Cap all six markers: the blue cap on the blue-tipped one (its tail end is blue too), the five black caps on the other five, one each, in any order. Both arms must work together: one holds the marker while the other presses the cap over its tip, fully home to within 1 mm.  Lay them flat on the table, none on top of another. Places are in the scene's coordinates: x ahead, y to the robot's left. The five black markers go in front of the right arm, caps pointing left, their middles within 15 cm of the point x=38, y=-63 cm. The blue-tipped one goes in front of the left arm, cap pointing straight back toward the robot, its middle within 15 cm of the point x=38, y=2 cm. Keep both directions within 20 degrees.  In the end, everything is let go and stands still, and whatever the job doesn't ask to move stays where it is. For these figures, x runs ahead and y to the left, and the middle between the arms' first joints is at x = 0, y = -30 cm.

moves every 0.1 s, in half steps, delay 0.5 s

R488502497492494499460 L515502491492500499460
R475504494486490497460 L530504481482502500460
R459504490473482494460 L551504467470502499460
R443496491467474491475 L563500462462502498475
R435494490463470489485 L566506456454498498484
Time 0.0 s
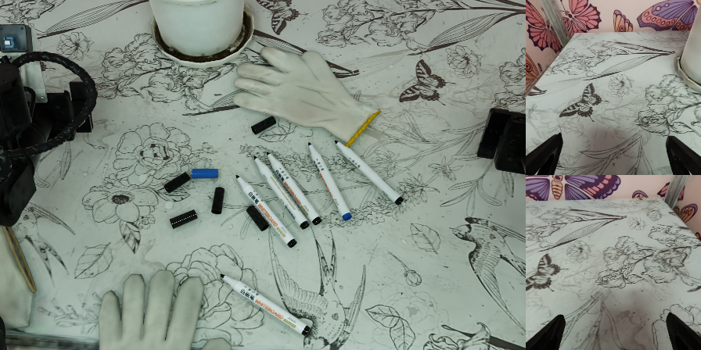C560 R587665366521547586597497478093 L425663381492540591600508506092

R432506482455468490500 L561520446446496501500
R433518472451468491500 L556532436440494502500
R435522468447468489500 L552532431440494504500
R435520466449466489500 L552526431440492504500
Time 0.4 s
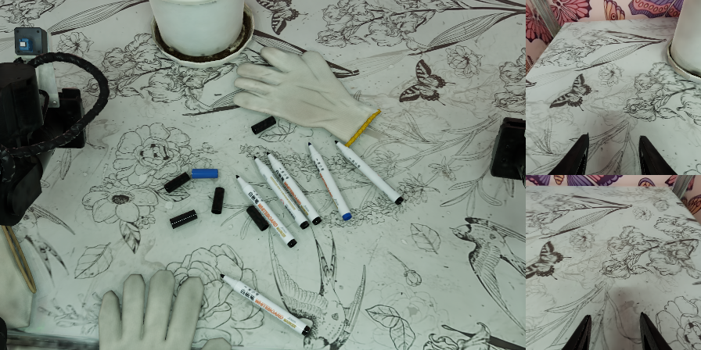C560 R582666365517555582598494484032 L433663377496550587600508500032

R435518466449466489500 L554526431440494506500
R436524462447466489500 L554528429440494506500
R438526460445468489500 L551530425440494506500
R438524458445468489500 L555526424440496506500
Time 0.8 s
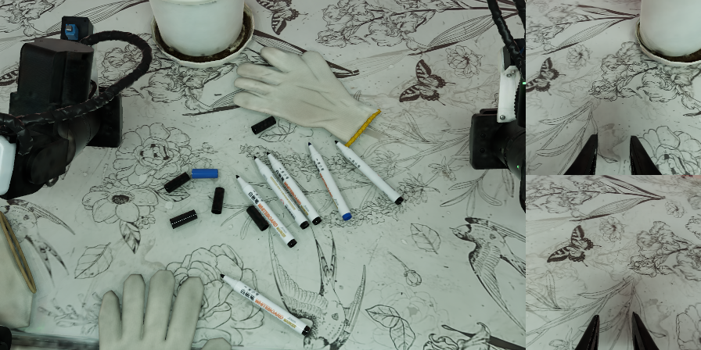C560 R572666364508569572599488501029 L447664371500569572600506495028

R438520458447468489500 L557522426440496504500
R438518456447466489500 L561520424440498504500
R439516454447466489500 L559518422440498504500
R462514459459476492500 L534514436454496504500
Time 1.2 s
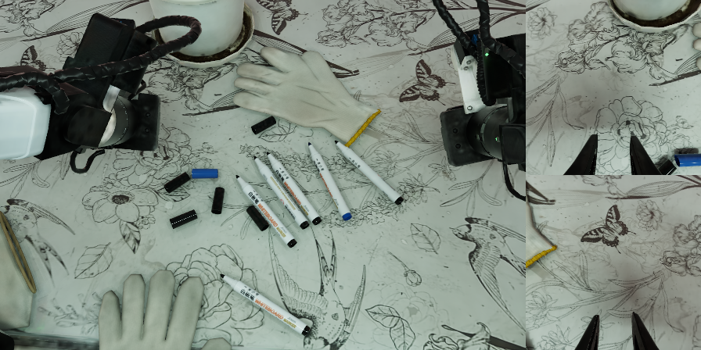C560 R561667362501583556597485520029 L458666364500585553600505492028

R466512459461478492500 L529512441458496504500
R470510459461480492500 L525508445460496504500
R465508465463478491500 L533506451462498504500
R473504468471484495500 L524504460472500505500
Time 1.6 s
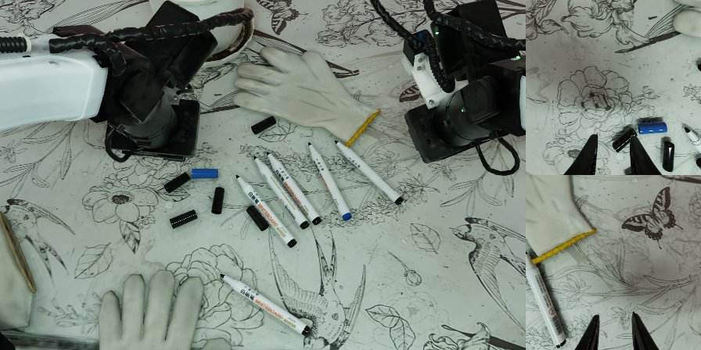C560 R551668360497593537591487538029 L470668356501596529599503489028

R479504466471484495500 L513502465476498504500
R479504468471486495500 L505502467480498506500
R475504472473484494500 L506500475482498506500
R475504472475486494500 L506502477484500505500
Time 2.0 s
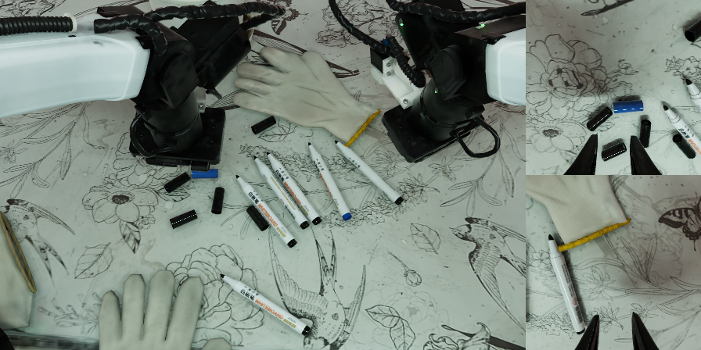C560 R545669358498597522587491549029 L477670351501599513599500489028

R481502470476486496500 L506500477484500505500
R483502471476488496500 L500500482488498505500
R483502471476488496500 L498500484490498505500
R483502471478488496500 L495500486493498507500
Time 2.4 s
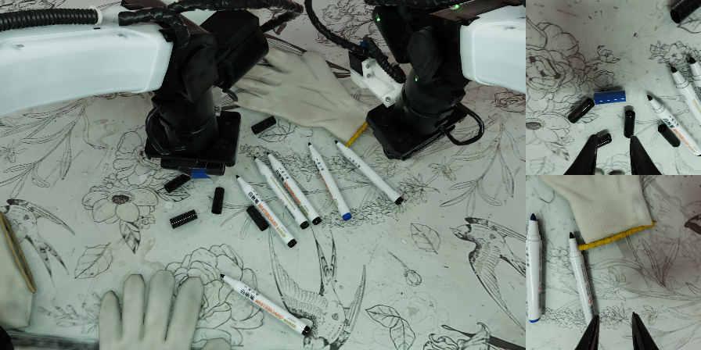C560 R541670357498599514584494554029 L480670348502600505599499489028

R487502473482490496500 L495500486493498507500
R496500474484492498500 L495500486493498507500
R500500478486494497500 L497500488493498507500
R500498480488496497500 L497500490494500505500
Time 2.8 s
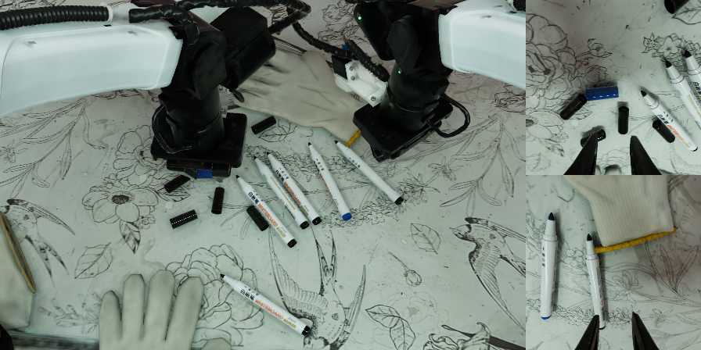C560 R538670356499600507581497559029 L481670347502600502599498488028

R498500482490496499500 L495500492
R498500482490496499500 L495500494
R498500484492496499500
R499500488494498499500
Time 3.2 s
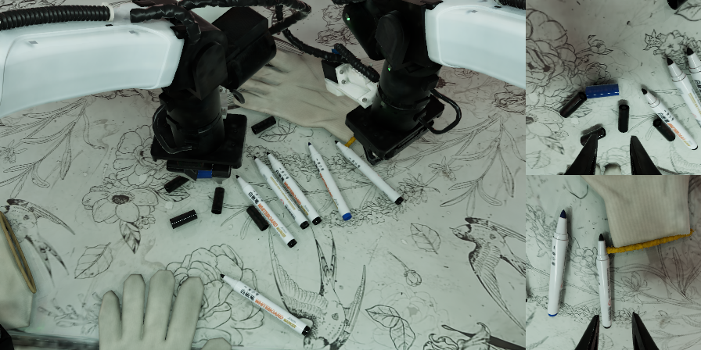C560 R537671355500600504579498561029 L481670346501600501599499489028

R499500494
hold
hold
hold
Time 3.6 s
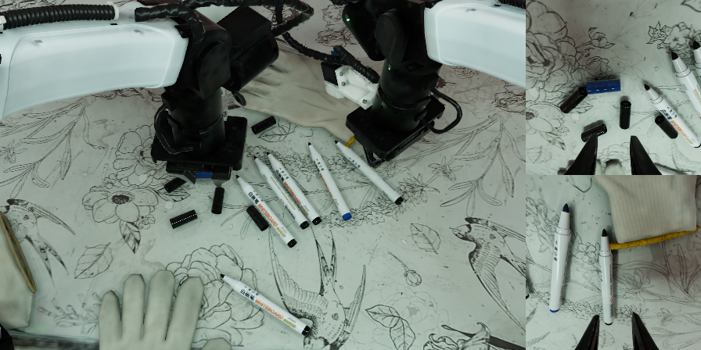C560 R537670354500600501578500562029 L480670345499600499599501489028

hold
R496512502 L508510501500500500505
R492524505 L514520501500500500505
R488534505500502500500 L520528500
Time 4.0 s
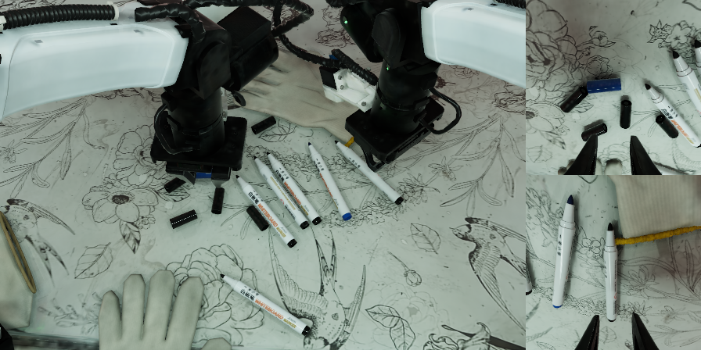C560 R537670353500600499578500562029 L480670345499600499599501489028

R486542505 L524534500
R490542505 L518528502
R496542502 L512524503
R500542498502506500500 L504520504
R502542496502506500500 L500522502
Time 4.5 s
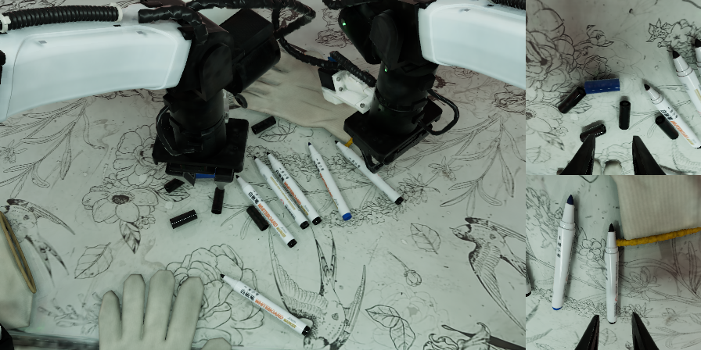C560 R536673353501600498578501563029 L481672345499600498599501488033

R502538496 L498530498
R504534496 L496536496
R504528496 L496538496
R504524496 L498538496
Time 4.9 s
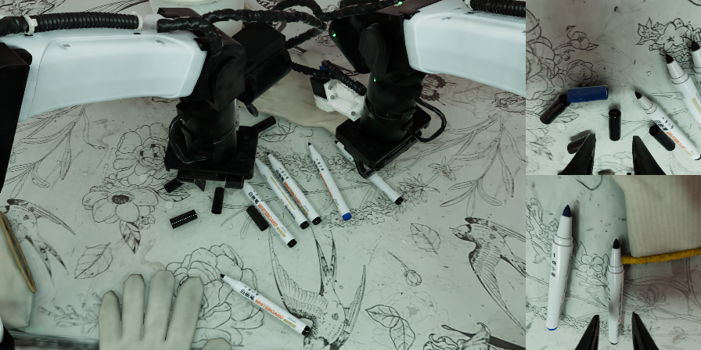C560 R535678354501600498577501563029 L484675345500600499599500488033

R504522496 L498536498
R505522493 L496532496
R505518493500504500484 L496528496
R505516493500504500484 L496524496
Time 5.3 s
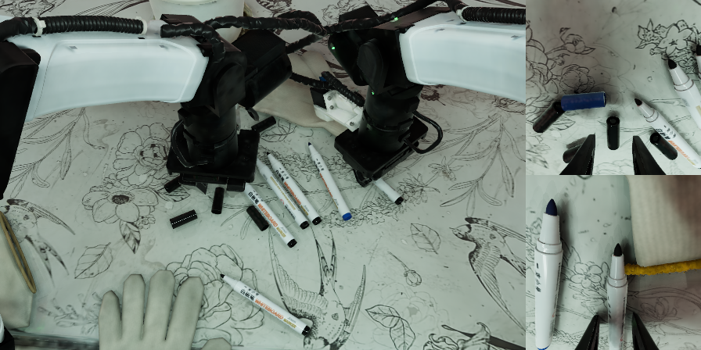C560 R535681353501600498578501563029 L484678345499600499599500488033

R505514493500504500479 L496518498
R505512493498504498487 L494518497
R505496493498504498489 L494516497500500502480
R505480493498504498489 L496514496498500502480
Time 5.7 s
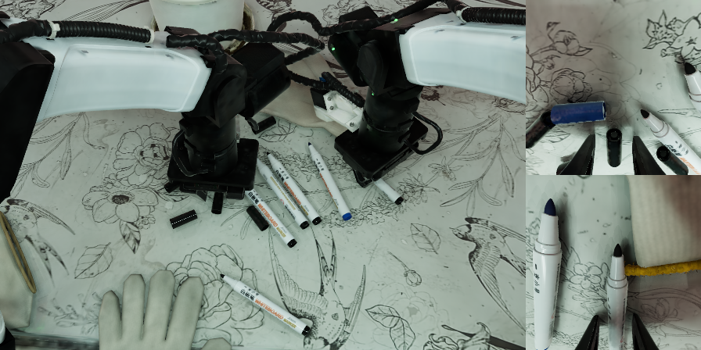C560 R535681353500600499578500563022 L483682345499600499599500489033

R505454491494502505489 L494512497498500502477
R501428494491500511490 L496508496498500502487
R490418483484496522490 L496494498500500502488
R483414469477494532490 L496478498500500502488
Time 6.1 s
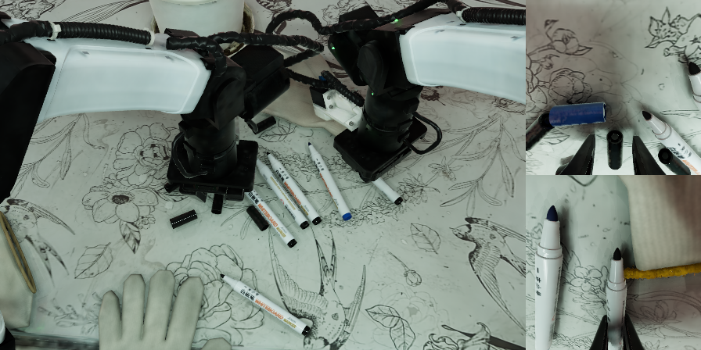C560 R534681354500600499578500563013 L484682345500600499599500488024

R479426448470492539490 L496458498502496496488
R471438432466490541490 L500438502503492492490
R463450427466488543490 L507430507510484477490
R457454428466488545490 L513430511513476467490
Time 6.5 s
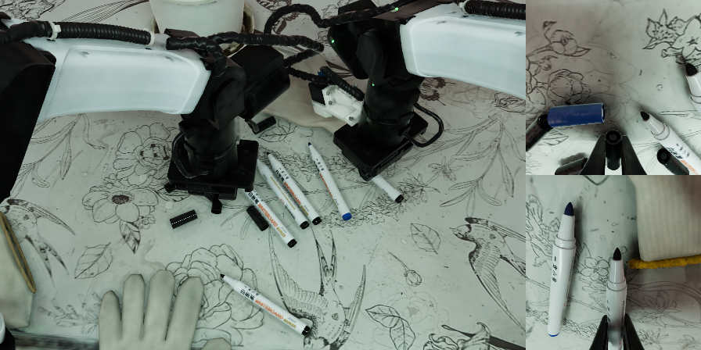C560 R533676353497600494577506564012 L484682345500600499599500489013

R462460441474492539490 L517442512514470460490
R471466452479496532490 L518458516514466458490
R485474467486498521490 L524468524514464456490
R494480476491500515490 L533470531516464454490
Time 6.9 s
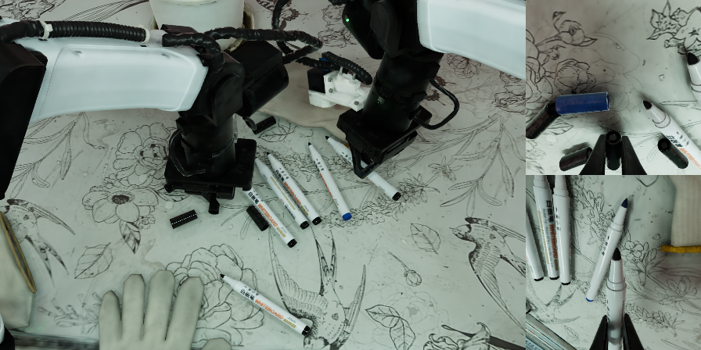C560 R529669346481596478571529564012 L484677344502600499600498490013

R500484484495500509490 L540468536518462452490
R505486485497502506490 L544466540519462450490
R507488487 L546468542521462450490
R507488487 L546466544521462448490
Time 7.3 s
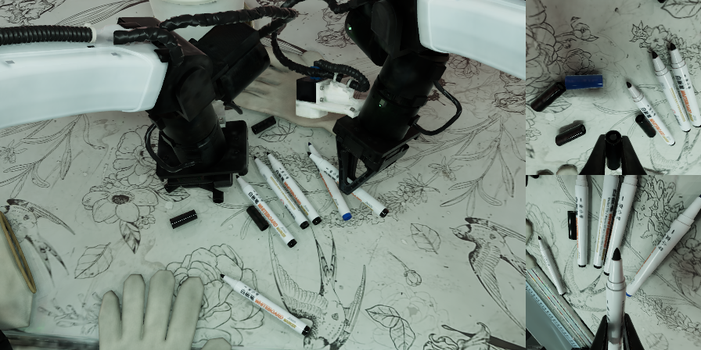C560 R523666340468588467563547563012 L485671344518598505598482504013

R507488491 L549466546523462448490
R504488496 L551462547523462446490
R502492498 L553458547525464445490
L555454547527464445490
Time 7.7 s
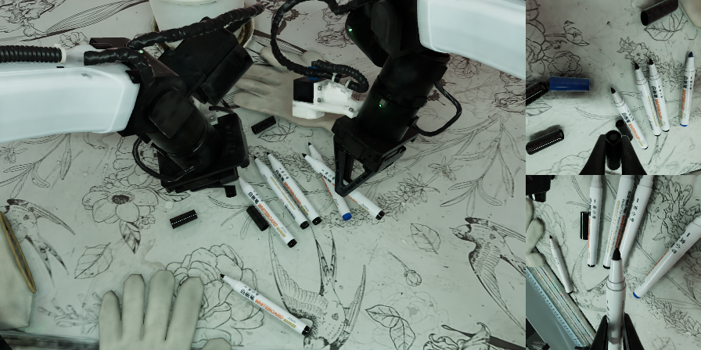C560 R523665339465587465561549562012 L489670346534593515591464519013

L554450545527464445490
L551448547527466447490
L541448546524470456490
L534452543522474462490
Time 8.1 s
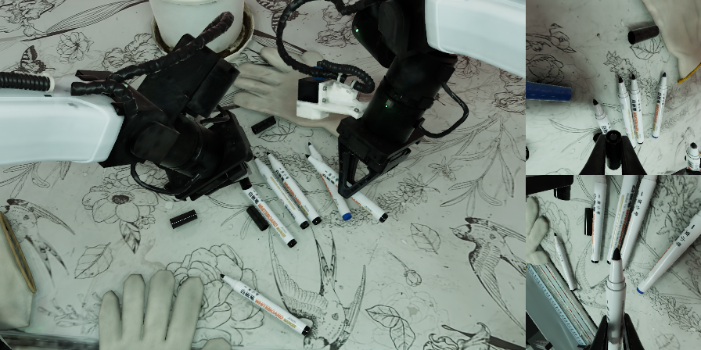C560 R523664338464586465561550561012 L493671349546584528578446532013

L530462537521476466490
L525474530517478470490
L521480526516480474490
L519476526516480474490
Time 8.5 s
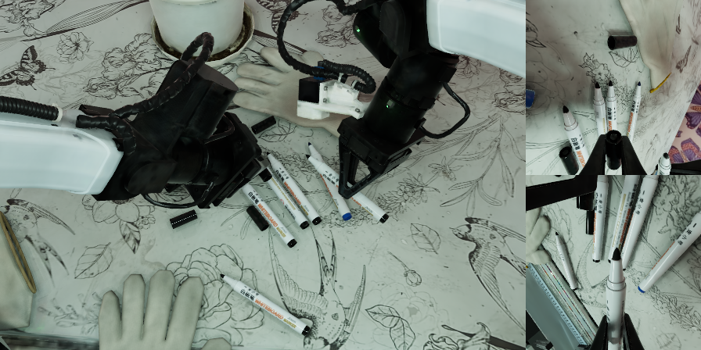C560 R523664338464586465561551561012 L499669352557571541560430538013

L519472526516482474490
L512474523514486479490
L506478520513490485490
L504480516511492489490
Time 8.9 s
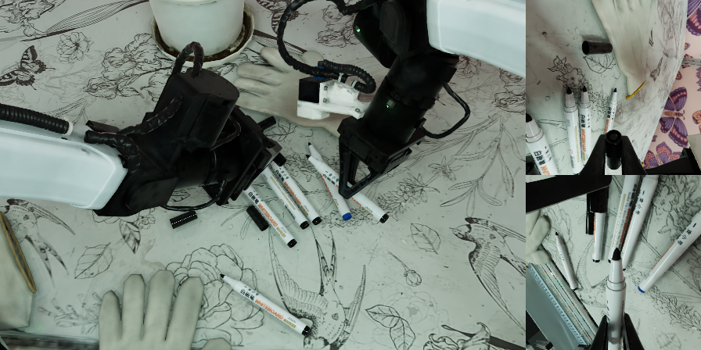C560 R523664338464586465561551561012 L503667355560563549548422540013

L503484512509494491490
L501486510507496493490
L501488508508496495490
L501490506506498495490
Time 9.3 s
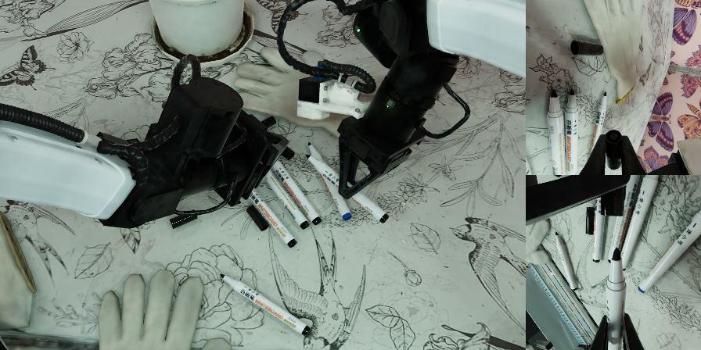C560 R523664338464586465561551561012 L505666357562556555540417540013

L501492506506498497490
L500496502
hold
hold
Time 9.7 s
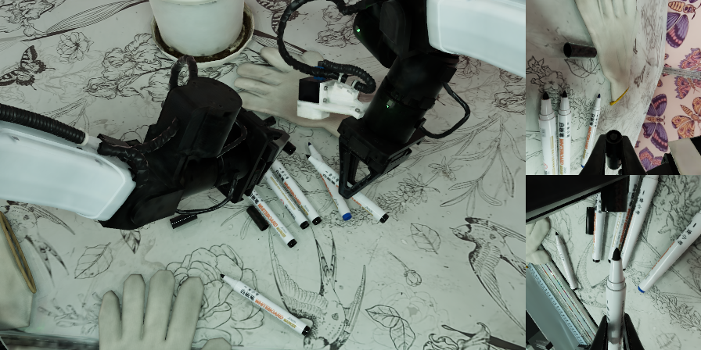C560 R523664338464586465561551561012 L505665357562554557538416539013

hold
hold
L504500498
L508500495
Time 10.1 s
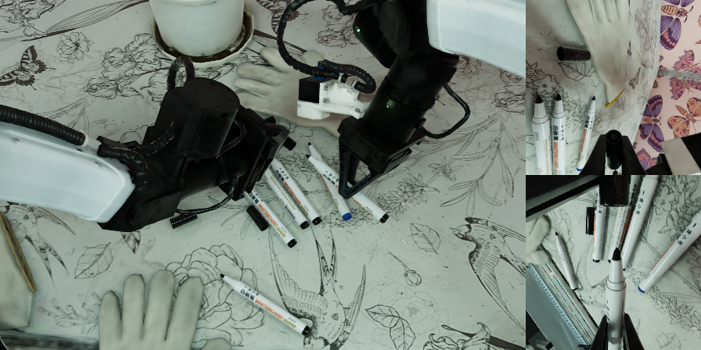C560 R523664338464586465561551561012 L505663358562552559536414537013

L513498493
L515498491
L515498491
L513496493
L515494493
L519494490
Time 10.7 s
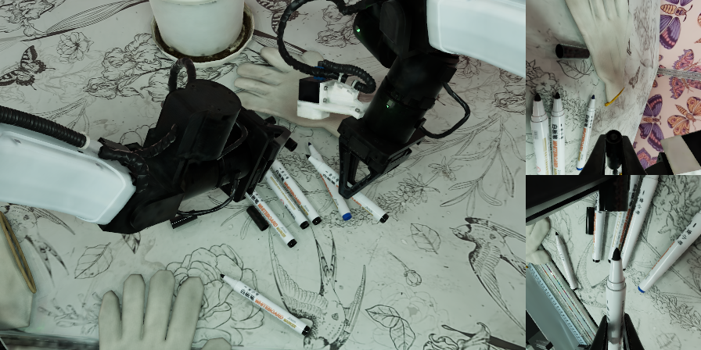C560 R523664338464586465561551561012 L506664357562552559536414537013

L525494486
R498500504 L527494483
R497500508 L531492483498504496490
R495500511 L532490481496506496490
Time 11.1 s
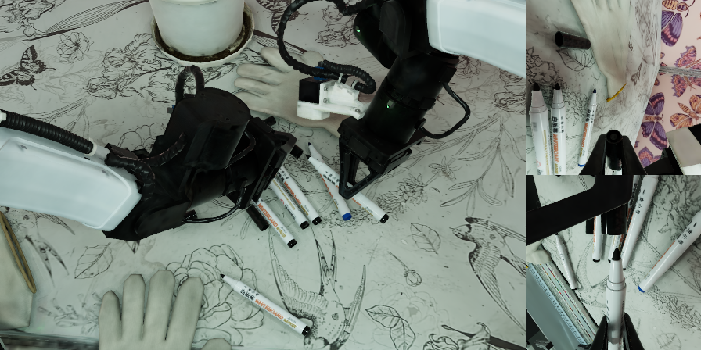C560 R523664337464586465561551561012 L507664355561552560537415536013

R495500513 L532492479496506496490
R495500511 L528498477496506498490
R499500506 L519500484
R500500504 L511500493
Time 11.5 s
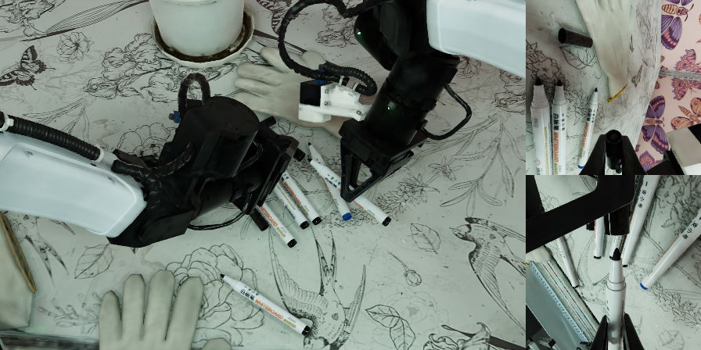C560 R524664336465586463561551560012 L508664354559552562537414536013

R500500504 L508500495
L506500497
L506500497
L506500497
